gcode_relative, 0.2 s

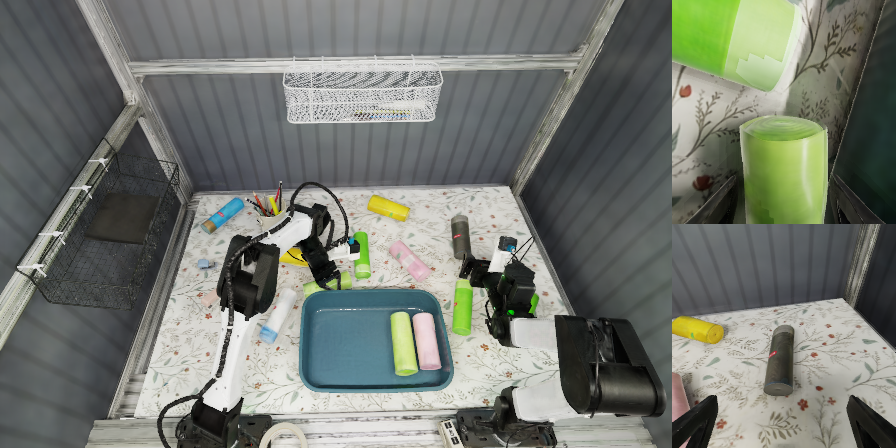R 377 -336 129, 96 -9 -28, -11 -99 -7, 97. L 365 65 28, -29 -38 -88, -87 -28 41, 65. Camera -123 50 893, 63 0 -78, -2 -100 -2

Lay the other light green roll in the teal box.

T2 G91 G1 X-0.2 Y0.1 Z0.7 A0.0 B0.0 C0.0 S63.6
